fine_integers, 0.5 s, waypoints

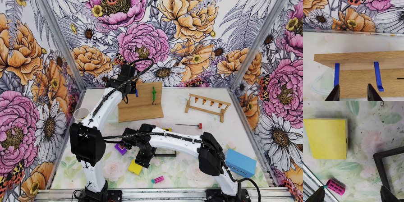R 159 83 88, -3 -2 -100, 92 -40 -2, 72. L 493 197 262, 72 11 -69, 10 -99 -5, 36. Camera -134 67 880, 65 -1 -76, -1 -100 0
15908,8292,8833,-26271,-17177,562,7192,49307,19721,26190,-28125,-1181,-11969,3611

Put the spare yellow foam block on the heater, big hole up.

14445,11880,9050,-26582,-16562,-244,7165,49307,19717,26188,-28125,-1162,-11966,3616
